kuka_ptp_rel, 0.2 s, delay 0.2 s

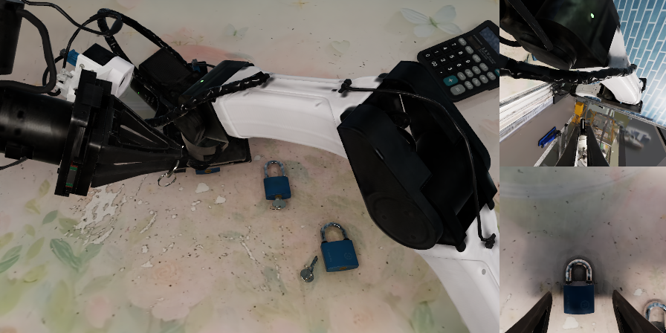R joints 51 133 103 -41 16 37, 366 69 29, 41 8 -91, 18 -98 0, 67. L joints -23 60 60 -45 57 -58, 176 77 297, 3 -92 -39, 14 -38 91, 9. Camera -117 -12 716, 56 2 -83, 2 -100 -1

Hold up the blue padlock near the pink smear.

R: GRIP(68.2)
L: PTP_REL {A1 -0.30, A2 -0.02, A3 0.11, A4 0.07, A5 -0.30, A6 -0.16}
L: GRIP(2.6)
